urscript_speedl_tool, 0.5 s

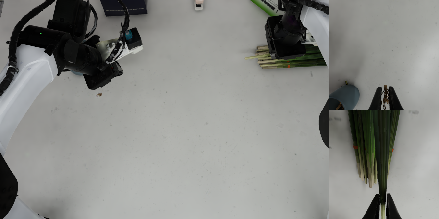R 227 797 446, -7 100 6, 15 7 -99, 6. L -151 738 378, 40 89 23, 38 7 -92, 12. Camera 876, -5 93 35, 100 6 0

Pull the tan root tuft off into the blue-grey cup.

speedl(in_tool([0.047, -0.035, 0.057, 0.06, 0.02, 0.09]), a=5) # right
rq_move(243) # right
speedl(in_tool([-0.108, -0.223, -0.058, 0.11, -0.56, 0.27]), a=5) # left
rq_move(227) # left
